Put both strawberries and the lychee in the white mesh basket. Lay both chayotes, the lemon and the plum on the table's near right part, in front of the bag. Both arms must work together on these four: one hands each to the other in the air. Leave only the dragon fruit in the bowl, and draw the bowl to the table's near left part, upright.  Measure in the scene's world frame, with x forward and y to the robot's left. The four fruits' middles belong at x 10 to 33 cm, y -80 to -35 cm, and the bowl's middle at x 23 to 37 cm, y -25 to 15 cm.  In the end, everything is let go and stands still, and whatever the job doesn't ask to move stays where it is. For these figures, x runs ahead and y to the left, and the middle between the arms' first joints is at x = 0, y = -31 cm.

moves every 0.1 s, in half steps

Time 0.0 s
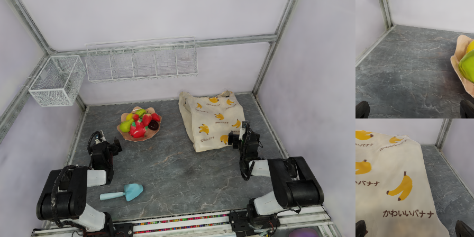C551 R581693386518534592598487486096 L405693377465533588593503536097

L514498499495506508500
L526498498489512515500
L546494495480522531489
L561488494475530542489
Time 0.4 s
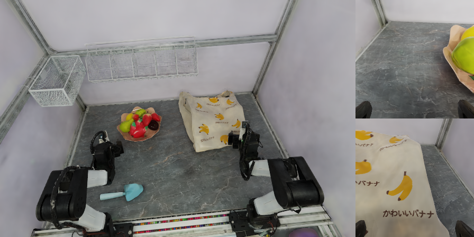C551 R581693386518534592598487486096 L409695376469538588595512528089

L567480493473534550487
L563482494470536554493
L560482496470536556489
L558478500470536556493
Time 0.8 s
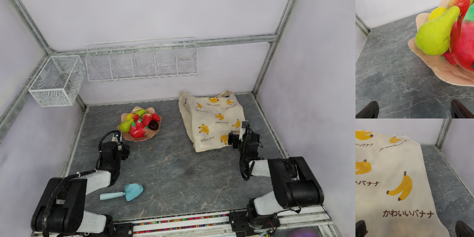C551 R581693386518534592598487486096 L421694375478545587593536505075

L558478498470536556489
L556478496468536558493
L555480494468536558490
L555480494468536558493
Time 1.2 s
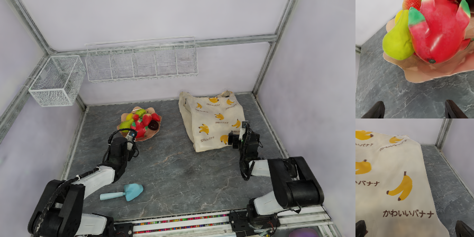C551 R581693386518534592598487486096 L432693374483553583579558479063

L553482492468536558489
L553480492468536558493
L553484490468536558489
L555490488466536558493
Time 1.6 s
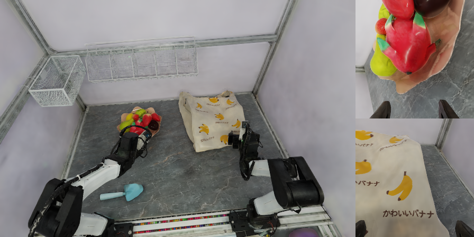C551 R581693386518534592598487486096 L443690374486561578555570455049

L553498486464534558489
L551500485464534558492
L539498487471528550492
L529496488475522542500
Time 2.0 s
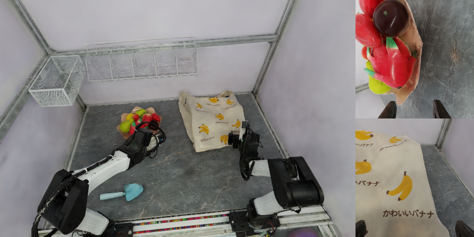C551 R581693386518534592598487486096 L453690373485569571528572436038

L509496489484512531500
L499496492491506521500
L490494495495500514500
L492492499497500508500
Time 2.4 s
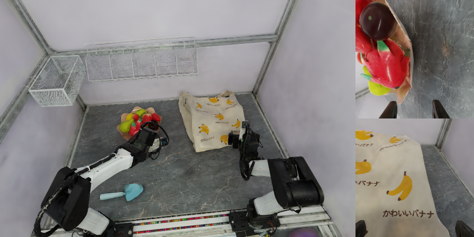C551 R581693386518534592598487486096 L454691371482571568519570431037

L496490504
L498488506
L498488506
L498492504
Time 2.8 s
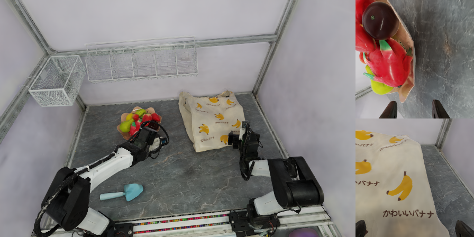C551 R581693386518534592598487486096 L454690371481571568518570431037

hold
hold
hold
hold
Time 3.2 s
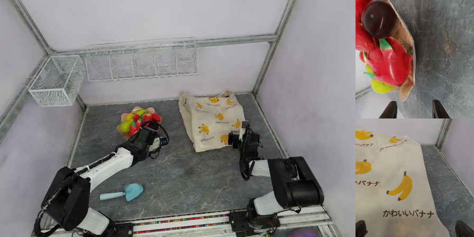C551 R581693386518534592598487486096 L454690371480571567517570431037

hold
L499518520502498500500
L497538538
L494550552
L488548559504496496500
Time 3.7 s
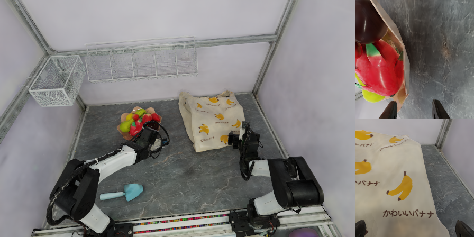C551 R581693386518534592598487486096 L453698375477573565516569429037

L492534562508498495500
L498528560509502493500
L505512544509504491500
L506502528509504491500
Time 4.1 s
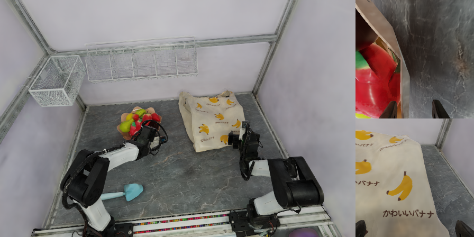C551 R581693386518534592598487486096 L450703381476572565517569430037

L509492519509504493495
L509492513507502492495
L507496509504502494492
L506496506502502494492
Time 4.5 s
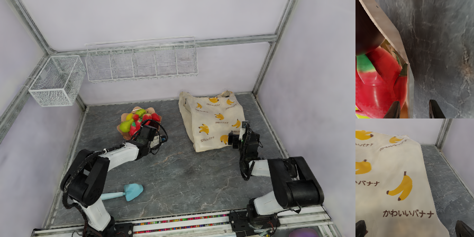C551 R581693386518534592598487486096 L451703383477571567517570431029

L504496506502502494492
L502498504502500496492
L500498502502500498492
L500500500500500500492
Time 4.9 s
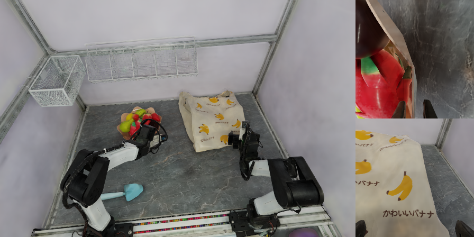C551 R581693386518534592598487486096 L452702384479571568518571432017

L500500498500500500492
L498502498500500500493
L498502498500500500495
L498502498500500500495
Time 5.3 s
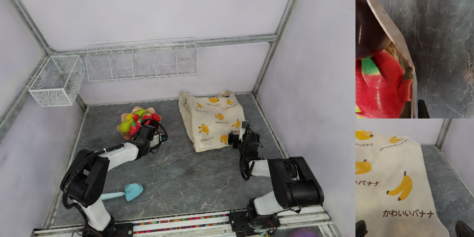C551 R581693386518534592598487486096 L452702384480571568518571432005

L498502498498500502495
hold
hold
L498496502
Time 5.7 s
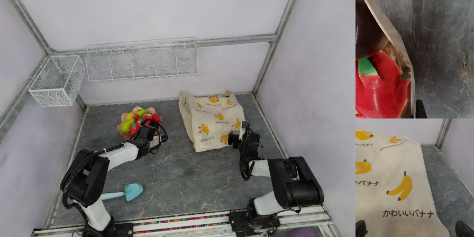C551 R581693386518534592598487486096 L452703383480572567518570430003

L498496502502498500506
L498496502
L498496502
L498496502
L498496502
L498496502
L498496502
L498496502
L498496502
L498496502
L498496502
L500496502
L500496502
L500496502
L500496502
L500496502
L501496482502494500500
L505498462502486500500
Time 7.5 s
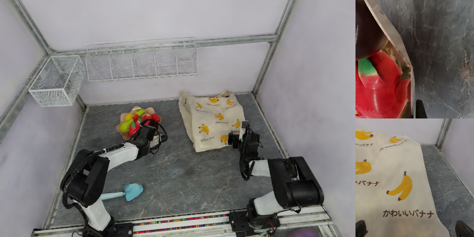C551 R581693386518534592598487486096 L451703383478571567519570431003

L505498428502476500500
L509496400500470500500
L506494380500464500500
L497496373498458500500
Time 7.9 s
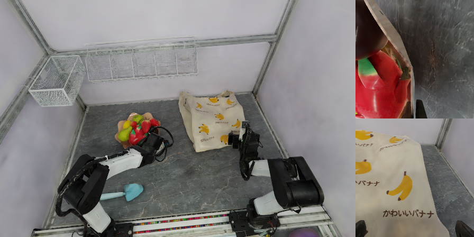C551 R581693386518534592598487486096 L455703370471571564528570434003

L487496369500452502500
L479494366500450506500
L473496366497450508500
L469494370497450510500
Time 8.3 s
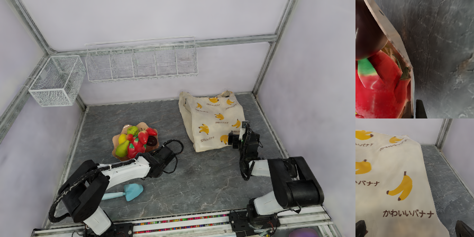C551 R581693386518534592598487486096 L458703353461572558542570442003

L465492389497456512500
L464492405495464512500
L462494437495474516500
L463494459493484518500
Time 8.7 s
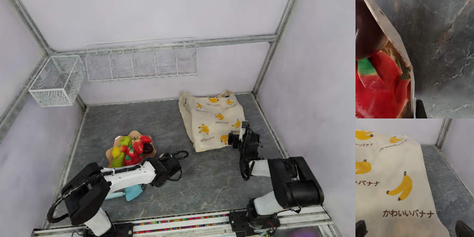C551 R581693386518534592598487486096 L458703342455572553554569452003

L466494472491492519500
L470496476491498521500
L473496478489500521528
L473496480489502521528
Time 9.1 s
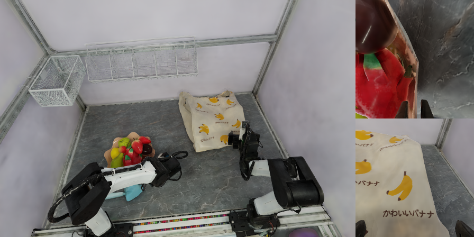C551 R581693386518534592598487486096 L457701342453571553555570455021

L475500478487502519517
L478506476485502517500
L483508479487502511500
L487506485489500507500
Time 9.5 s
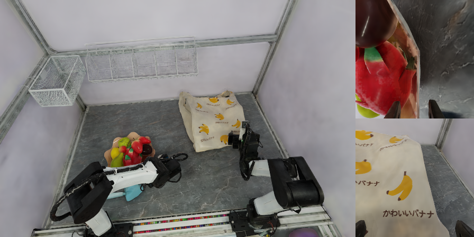C551 R581693386518534592598487486096 L455701340448569551550572452030

L493504489494500504500
L497504492
L500504496
L500506496
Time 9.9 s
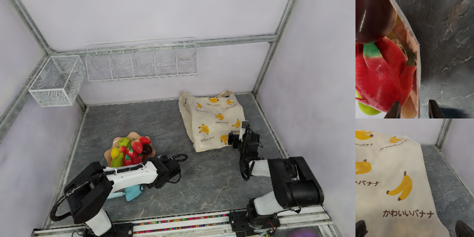C551 R581693386518534592598487486096 L454701340447569550548572451030

L502506498
L502506498
L502504498
hold
hold
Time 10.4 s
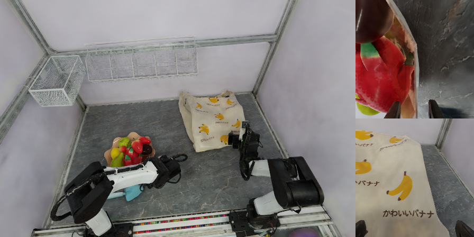C551 R581693386518534592598487486096 L454702339447569549548572450030

hold
hold
L515482487
L528462474
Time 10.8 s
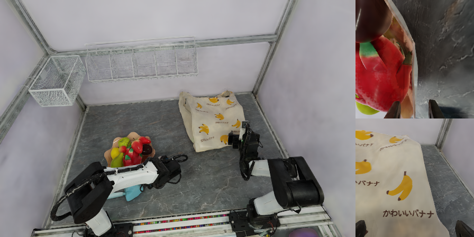C551 R581693386518534592598487486096 L455701338448570549548572450030

L532440470503494492500
L526426474503484484500
L505412480502470472500
L493394483505460460500
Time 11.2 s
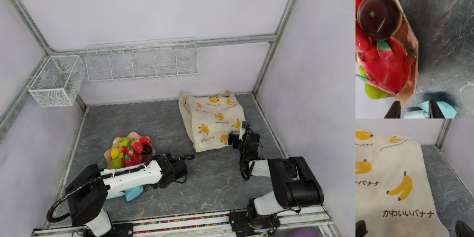C551 R581693386518534592598487486096 L462692336452574547558567454030

L486386493505454450500
L478388500506450446500
L468414522504448446513
L463438540502450444513
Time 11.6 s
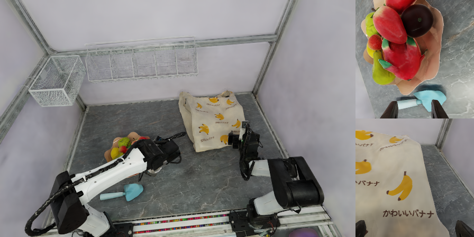C551 R581693386518534592598487486096 L460676339463584540583549475039

L459468569504452442522
L462484592506454440516
L468492610510458437524
L478492623516462435516
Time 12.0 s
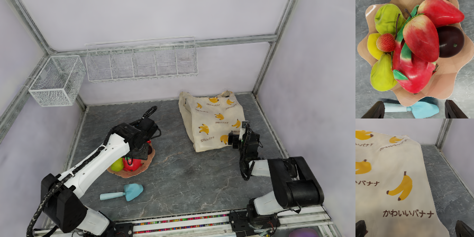C551 R581693386518534592598487486096 L449675351475592531597525504068

L490494614516472443517
L501496598515482453509
L513490567514494467505
L517482545513500479500
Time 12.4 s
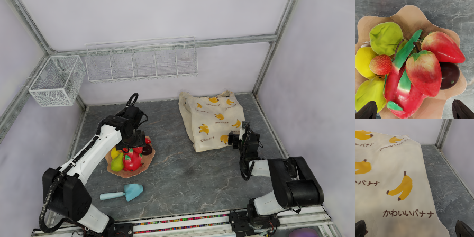C551 R581693386518534592598487486096 L446677362489595530598506519080

L516478529513504487500
L510478525511504493500
L506480524510504495500
L504480522510504495500
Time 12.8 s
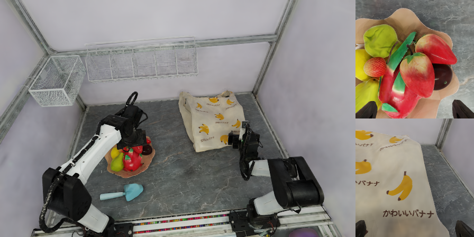C551 R581693386518534592598487486096 L448676363492594532598502518080

L503484520508502497500
L501488512506502498500
L501492508
L500498504
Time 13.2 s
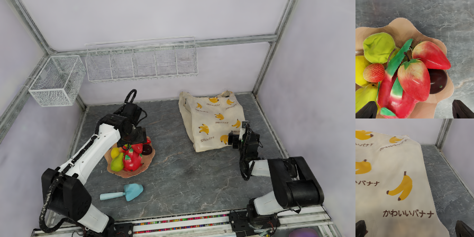C551 R581693386518534592598487486096 L448675365493593535599501517080

hold
hold
hold
hold
L498526506506500498513
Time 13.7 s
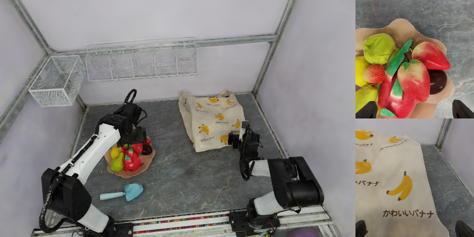C551 R581693386518534592598487486096 L448675366494593536599500517083

L497554516512502497513
L495574522512502497511
L496572526512504495500
L503552538516504495500
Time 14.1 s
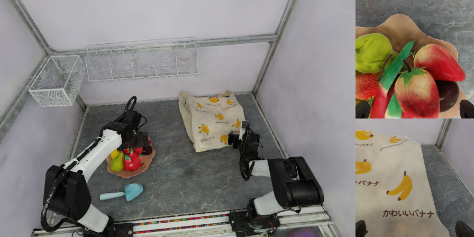C551 R581693386518534592598487486096 L447686368494592538599499516096

L505550540512502495500
L506540528506502498500
L503530514
L502518502500502500495
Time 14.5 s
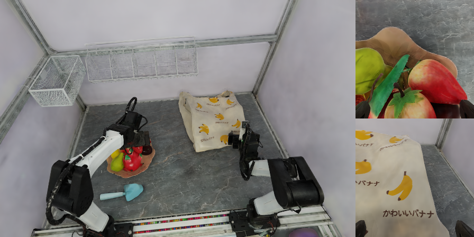C551 R581693386518534592598487486096 L447690373496591542599497516095

L500514496500502500495
L499516492498500500490
L499516490498500500490
L497512492498500500490
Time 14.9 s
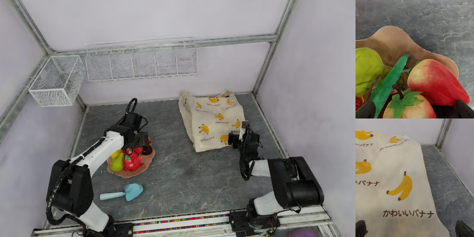C551 R581693386518534592598487486096 L447692372496591542599497515083

L498504496500500500490
L498500498500500500490
L498498498500500500490
L498498498500500500490
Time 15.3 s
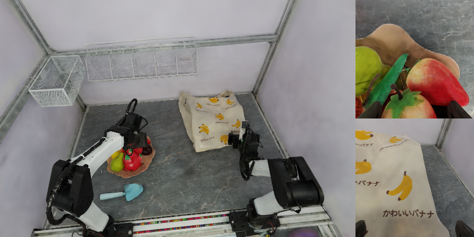C551 R581693386518534592598487486096 L447692372496591542599497515068

L498498498500500500490
L498498498500500500490
L500496498500500500490
L500496500500500500490
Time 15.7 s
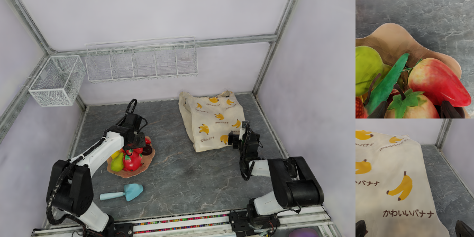C551 R581693386518534592598487486096 L447692372496591542599497515053

L502496500500500500490
L502496500500500500490
L502496500500500500490
L500496500500500500490
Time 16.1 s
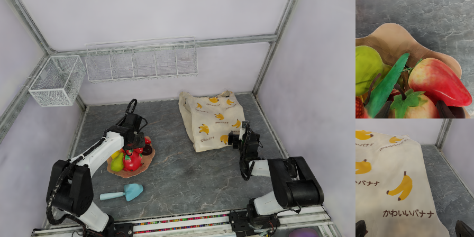C551 R581693386518534592598487486096 L447692372496591542599497515045

L500496500500500500495
L502496500500500500495
L502496502502500500495
L502496502502500500505
L502494502
L502496502
L502496502
L500496502
L500496502
L500496502
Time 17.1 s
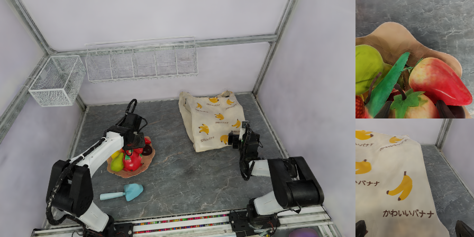C551 R581693386518534592598487486096 L447692372496591541599497515045

L500496502
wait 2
L496476502
L496452504504498500500
L476424506516494505500
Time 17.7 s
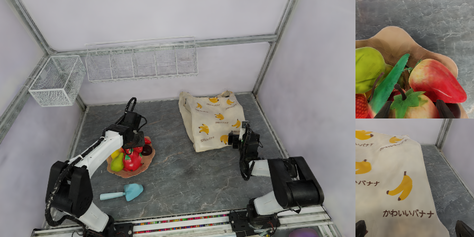C551 R581693386518534592598487486096 L447688373496590543599497515045

L453408507527490510500
L425394509533486514500
L405384516535484516500
L398380523533486518500
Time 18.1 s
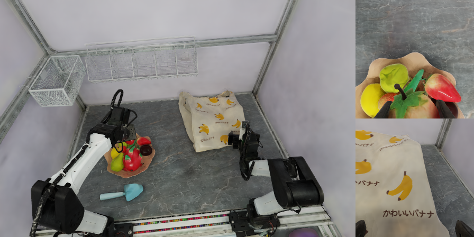C551 R581693386518534592598487486096 L437670374489580559597497522045

L400372529531488518500
L406368530527492518500
L408370530525492516500
L410372528523494516500
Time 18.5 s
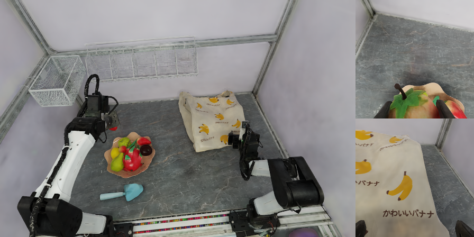C551 R581693386518534592598487486096 L421647379479567571595499530045

L412376526521494515500
L414380528521496513500
L417388534519498513500
L419400541515498511500
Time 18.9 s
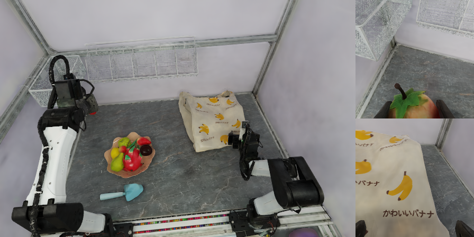C551 R581693386518534592598487486096 L405623382469553579593500537045

L423404545515500511500
L437422540511502509500
L450442535510504507500
L476480528502506504500
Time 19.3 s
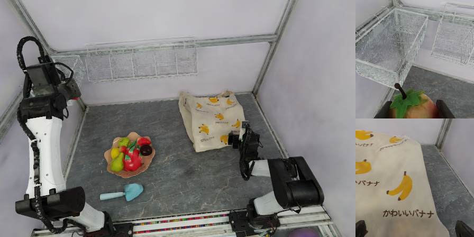C551 R581693386518534592598487486096 L394606385463542583591500541045

L490506525496508502500
L500522524494508500500
L500520524494506500500
L498516524496506500500
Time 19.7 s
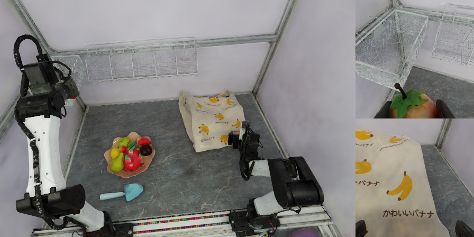C551 R581693386518534592598487486096 L394606385463543582592501540045

L498514524
L498512522
L499506514
L500496506
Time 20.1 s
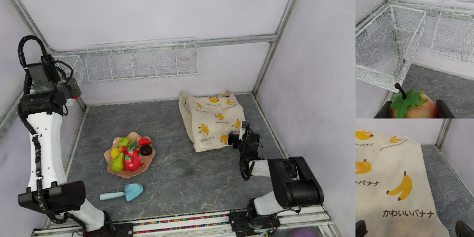C551 R581693386518534592598487486096 L394609388466546582592502538045

L498490500
L498490500
L498490500
L500492500
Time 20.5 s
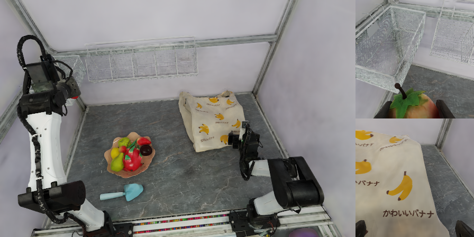C551 R581693386518534592598487486096 L394609388466545582593502538045

L500494500
hold
hold
hold
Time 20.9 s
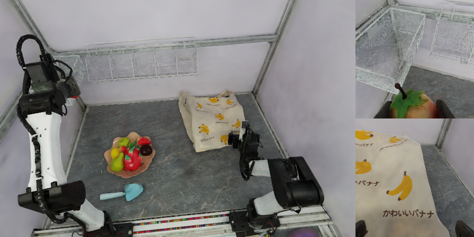C551 R581693386518534592598487486096 L393608388466545583593501538045

hold
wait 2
L479494517510500503500
L457486535520502507500
L421482567531504512500
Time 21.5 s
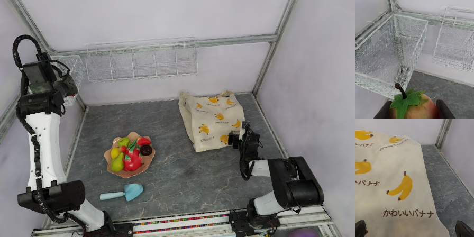C551 R581693386518534592598487486096 L389607390464539585592501539045

L402478591537508515500
L392484613529510514500
L395498623519510509500
L423518605504510504500
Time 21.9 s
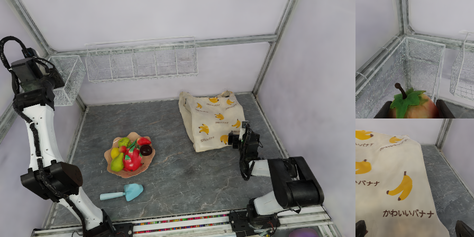C551 R581693386518534592598487486096 L370607406462527588592500539045

L449528575494510500500
L481546539482510495500
L497566520473508490500
L504584506467506486500
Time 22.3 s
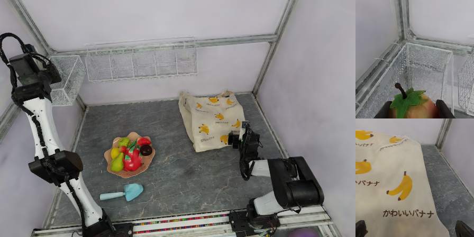C551 R581693386518534592598487486096 L364609413464529589593501537045

L504590504467504486500
L504578502473504488500
L504560500479502491500
L504538500486502493521
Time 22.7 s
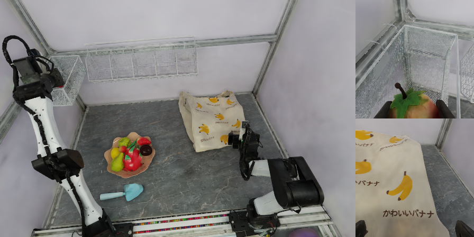C551 R581693386518534592598487486096 L364616414466538586593501536048

L504528500490502495521
L504526500492502495514
L504528502492502495500
L504528502492502495500
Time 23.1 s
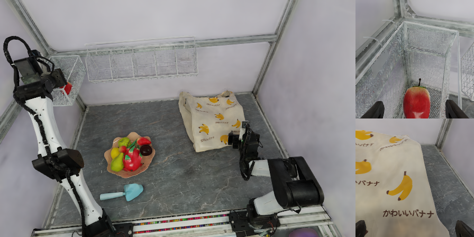C551 R581693386518534592598487486096 L364618414467540585593501536065

L504516500
L502508500
L502504500
hold
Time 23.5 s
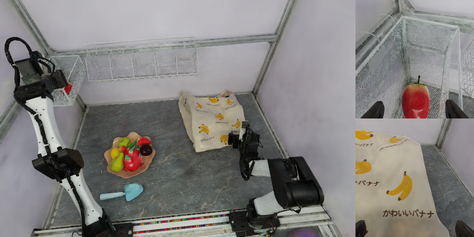C551 R581693386518534592598487486096 L365619414468542585593500536065

hold
hold
hold
L507474490510500505500
L511450481518500507500
